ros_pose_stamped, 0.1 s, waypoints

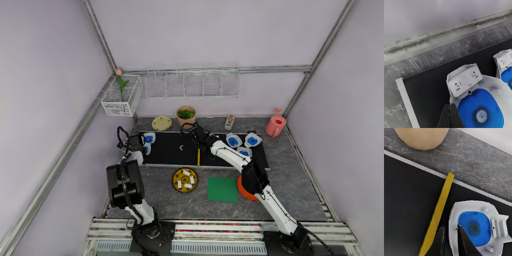R 497 102 84, 72 7 -69, 33 -91 25, 16. L 363 493 75, 43 48 -77, 89 -37 27, 3. Camera -100 89 894, 64 8 -76, 9 -100 -3
right_pose: {position: {x: 0.4972, y: 0.1019, z: 0.0843}, orientation: {x: 0.896, y: 0.208, z: 0.389, w: 0.052}}
right_gripper: {position: 0.0155}
left_pose: {position: {x: 0.3625, y: 0.4927, z: 0.0746}, orientation: {x: -0.756, y: -0.558, z: -0.334, w: 0.071}}
left_gripper: {position: 0.0025}

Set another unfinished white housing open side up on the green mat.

right_pose: {position: {x: 0.4960, y: 0.1002, z: 0.0790}, orientation: {x: 0.896, y: 0.207, z: 0.388, w: 0.054}}
right_gripper: {position: 0.0149}
left_pose: {position: {x: 0.3606, y: 0.4931, z: 0.0736}, orientation: {x: -0.755, y: -0.560, z: -0.332, w: 0.072}}
left_gripper: {position: 0.0000}
